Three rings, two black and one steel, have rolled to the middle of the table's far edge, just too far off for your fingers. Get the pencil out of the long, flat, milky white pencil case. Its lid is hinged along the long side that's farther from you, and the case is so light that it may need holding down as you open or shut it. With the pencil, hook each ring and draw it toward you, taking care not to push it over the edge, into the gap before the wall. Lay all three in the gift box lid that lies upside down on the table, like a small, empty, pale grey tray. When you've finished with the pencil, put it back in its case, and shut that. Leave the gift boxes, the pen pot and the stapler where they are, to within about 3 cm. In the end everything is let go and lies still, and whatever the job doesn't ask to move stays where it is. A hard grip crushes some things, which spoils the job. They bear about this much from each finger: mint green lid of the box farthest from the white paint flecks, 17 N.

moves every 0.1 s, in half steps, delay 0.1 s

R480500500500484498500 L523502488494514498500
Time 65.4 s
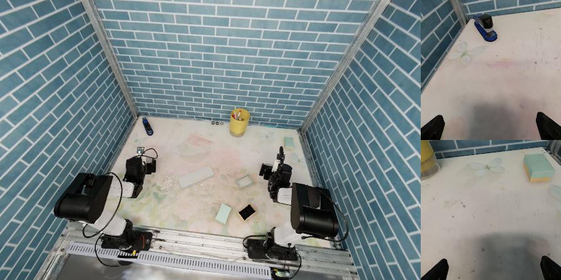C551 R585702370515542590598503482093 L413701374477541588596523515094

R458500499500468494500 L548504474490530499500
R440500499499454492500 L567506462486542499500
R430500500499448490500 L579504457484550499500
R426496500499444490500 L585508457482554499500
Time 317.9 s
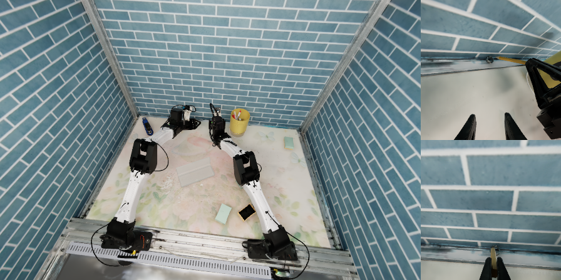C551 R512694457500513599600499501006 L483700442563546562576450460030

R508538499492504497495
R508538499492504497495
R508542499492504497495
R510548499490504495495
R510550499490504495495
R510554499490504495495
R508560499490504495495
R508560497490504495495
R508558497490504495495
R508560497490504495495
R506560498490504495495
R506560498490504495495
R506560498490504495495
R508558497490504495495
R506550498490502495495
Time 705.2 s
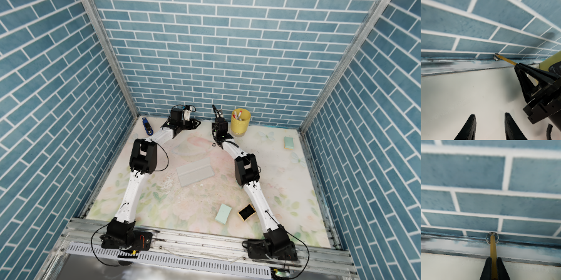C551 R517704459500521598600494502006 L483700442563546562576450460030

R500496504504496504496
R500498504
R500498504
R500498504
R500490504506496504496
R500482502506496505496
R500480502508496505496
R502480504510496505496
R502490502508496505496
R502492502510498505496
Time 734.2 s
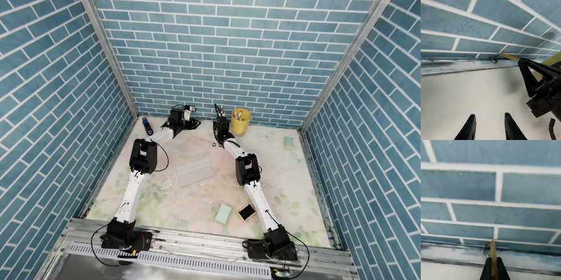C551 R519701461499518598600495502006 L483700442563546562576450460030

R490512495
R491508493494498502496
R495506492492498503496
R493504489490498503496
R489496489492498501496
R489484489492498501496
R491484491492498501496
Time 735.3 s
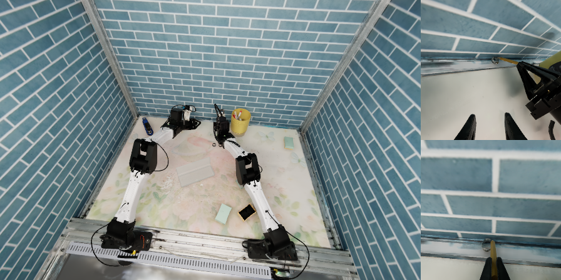C551 R519703460500522598600496501006 L483700442563546562576450460030

R489488493
R489488493496496500496
R489488493
R490490495
R490490497
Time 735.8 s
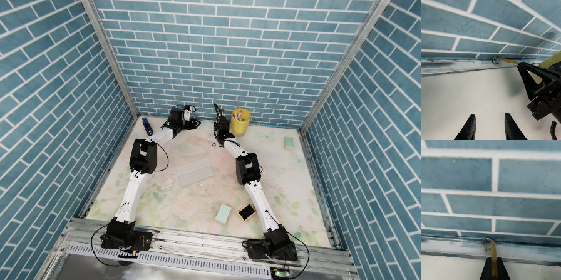C551 R519703459500523597600496501006 L483700442563546562576450460030

R490492499
R492492499
R492494499
R494494500
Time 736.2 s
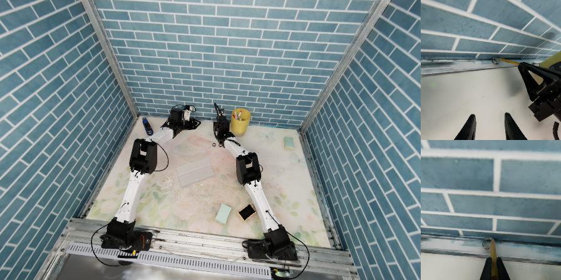C551 R519703459500525597600496501006 L483700442563546562576450460030

R494492500
R496494502
R500494502
R502494502
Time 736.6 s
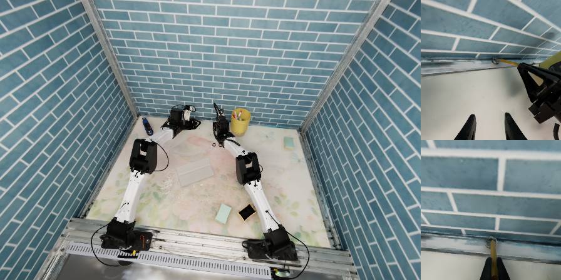C551 R518703459499525597600496502006 L483700442563546562576450460030

R502494502
R502494502
R502494502
R502494502
R502494502
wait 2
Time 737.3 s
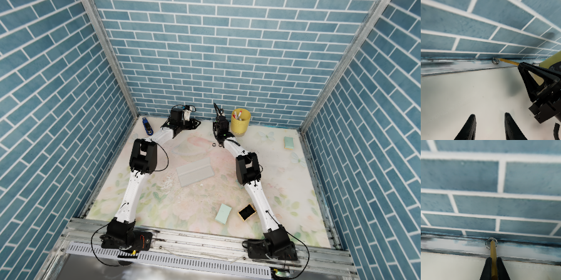C551 R518702459499524597600496502006 L483700442563546562576450460030

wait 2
R500504502500500500507
R500508502
R500514502
R500518502
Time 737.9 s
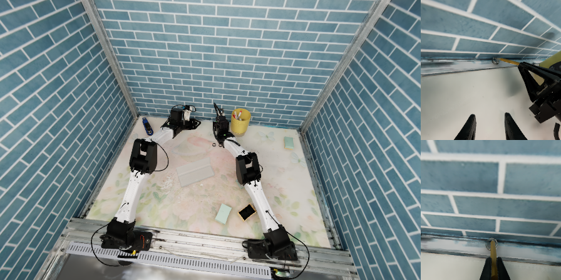C551 R518702459499524597600496502006 L483700442563546562576450460030

R500524502
R500528502
R500536502
R502542502
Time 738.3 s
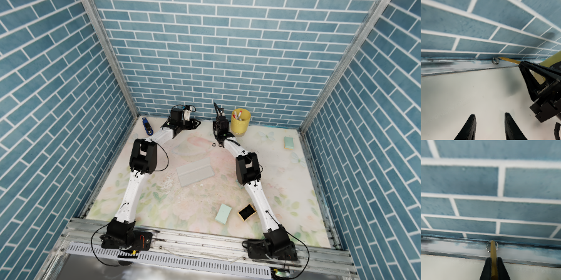C551 R518701459498522597600497502006 L483700442563546562576450460030

R502546502
R502550502
R502554502
R502560500494500498500
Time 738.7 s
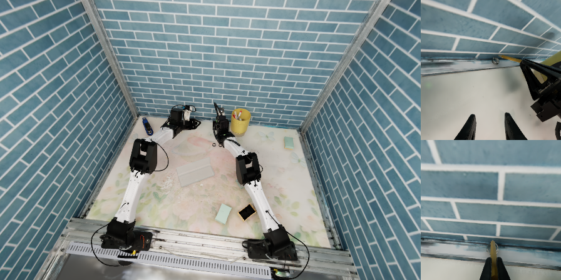C551 R518700459498521598600497502006 L483700442563546562576450460030

R502566500492500499500
R502572500492500497500
R502574498492500497500
R504578498490500497500
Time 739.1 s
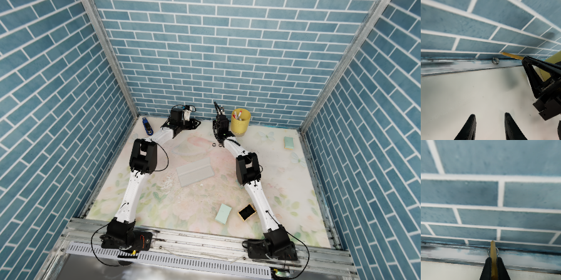C551 R518698460498519598600498502006 L483700442563546562576450460030

R504582496488500497500
R504582496488500497500
R504582496488500497500
R504576496490500497500
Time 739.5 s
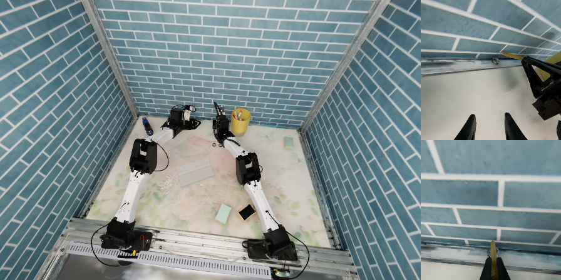C551 R518700460498520598600498502006 L483700442563546562576450460030

R504556498492500497500
R502524500
R502518498494500498500
R502518496494500496500
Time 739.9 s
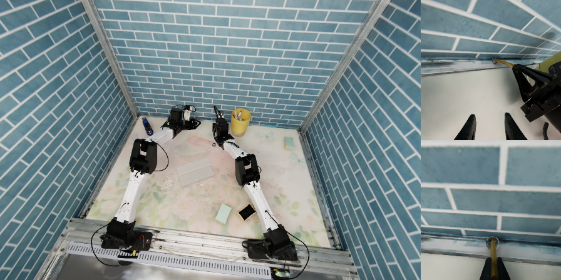C551 R518706460498521598600498502006 L483700442563546562576450460030

R502518496494500496500
R502518496494500496500
R502518496494500498500
R502516496494500498500
R502516496494500498500
R500516496494500498500
R500516496494500498500
R502516496494500498500
R502516496
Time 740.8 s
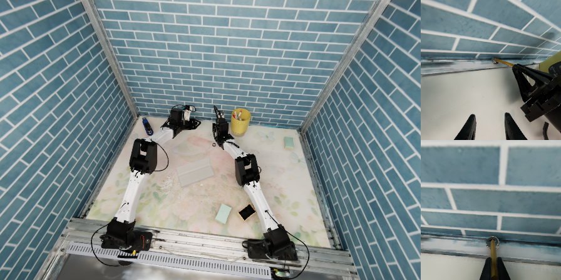C551 R518706460498521598600497502006 L483700442563546562576450460030

R502516496
R502516496
R500516496
R500518496496500498508
R500518496
R502520496
R502520498
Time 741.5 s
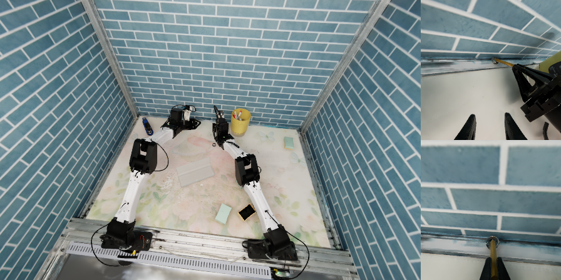C551 R518706460498521598600497502006 L483700442563546562576450460030

R502522496
R502520498
R502520498
R502522496
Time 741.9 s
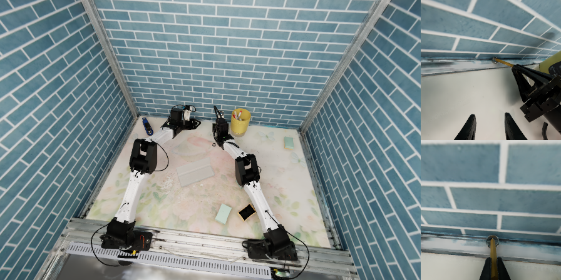C551 R518706460498521598600497502006 L483700442563546562576450460030

R502522496
R502520496
R500514498
R500514498
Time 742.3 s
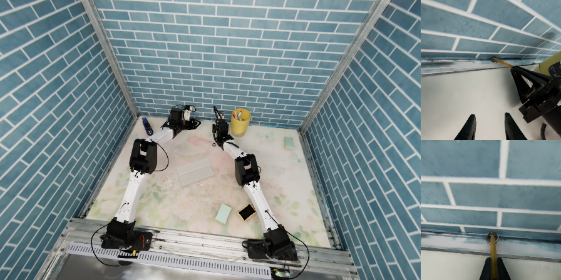C551 R518707459499522598600497502006 L483700442563546562576450460030

R500514498
R502512498
R500512498
R500514498
R500512498
R500512498
R502512498
R500512498
R500512498
R500514498
R502518498494500498500
R502520496494500498500
R502520496494500496500
R502522496494500496500
R502524496492500497500
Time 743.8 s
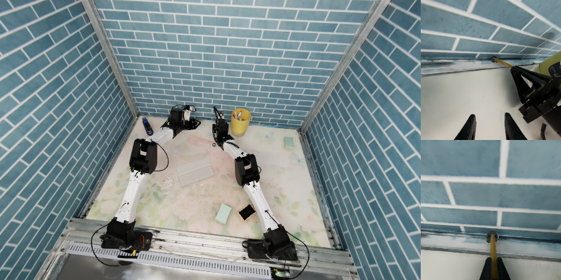C551 R518707459499522597600497502006 L483700442563546562576450460030

R502526494492500497500
R502528494490500497500
R502530494490500497500
R501532492490500497500
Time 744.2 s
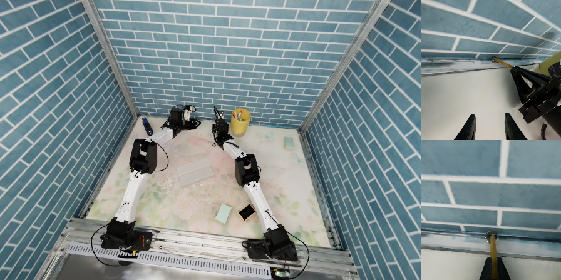C551 R518707459499523597600497502006 L483700442563546562576450460030

R501532492490500497500
R504532494490500497500
R504532494490500497500
R504530494492500497500
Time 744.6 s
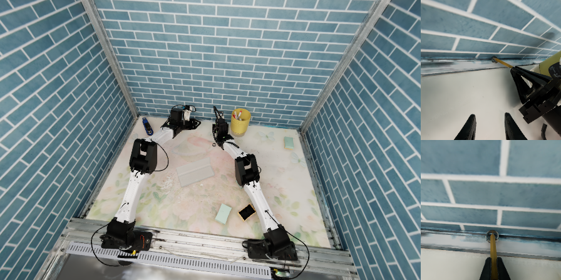C551 R518708459499524597600497502006 L483700442563546562576450460030

R502530494492500497500
R502532494492500497500
R502530494492500497500
R502530494492500497500
R502530494492500497500
R502530494492500497500
R504530494492500497500
R504528494492500497500
R504530494492500497500
R502530494492500497500
R502530494492500497500
R502532494492500497500
R504532494490500497500
R504532494490500497500
R503532492490500497500
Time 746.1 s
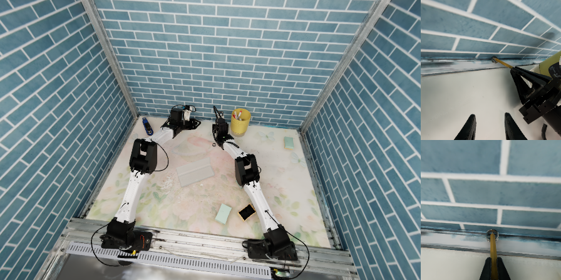C551 R517708459499525597600497502006 L483700442563546562576450460030

R502532494492500497500
R502532494492500497500
R502530494494500496500
R502530494494500496500
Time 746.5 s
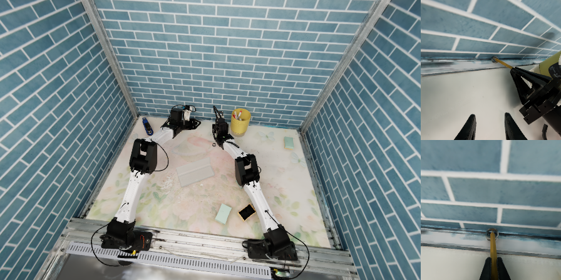C551 R517708459499526597600496502006 L483700442563546562576450460030

R502530494494500496500
R504530494494500496500
R504530494494500496500
R504530494494500496500
R502528496494500498500
R500526496494498498500
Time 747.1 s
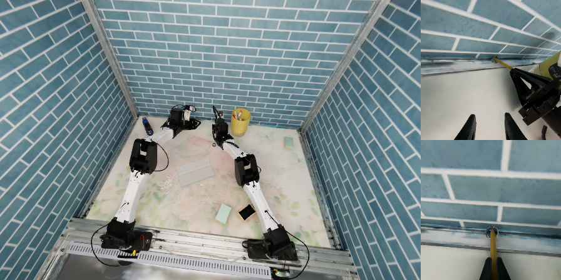C551 R517708459500526597600496502006 L483700442563546562576450460030

R500524496
R500524498
R502520498
R502518500
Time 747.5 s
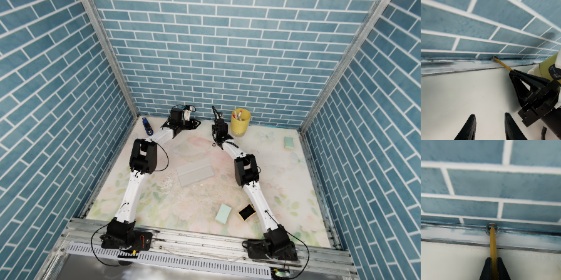C551 R517710458500528596600495502006 L483700442563546562576450460030

R502516500
R502514502
R502512502
R502508504
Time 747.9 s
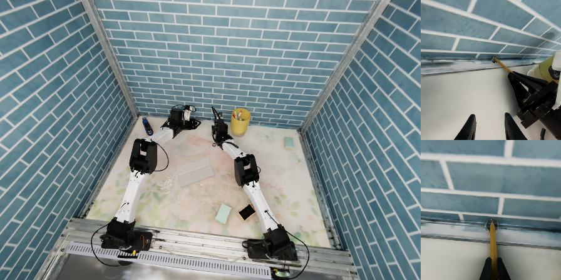C551 R517711458500530596600494502006 L483700442563546562576450460030

R502506504
R502504506
R505500508506498502500
R503494510508498503500
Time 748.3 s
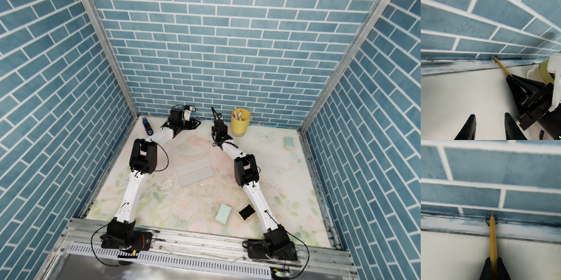C551 R517713457500532595600493502006 L483700442563546562576450460030

R503494510508500503500
R505494510508500503500
R505494510508500503500
R505494510508500503500
R503494510508500503490
R503494510508498503495
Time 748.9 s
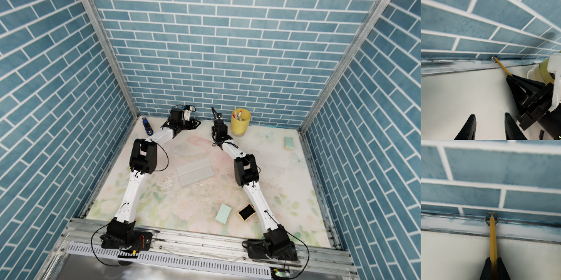C551 R517713457500532595600493502006 L483700442563546562576450460030

R505494510508500503496
R505494510508500503496
R505494510508500503496
R505492510508500503496
R503492510510500503496
R503490510510498503496
R503488510510498503496
R501486510512498503496
R499486510512498505496
R497484510512498505496
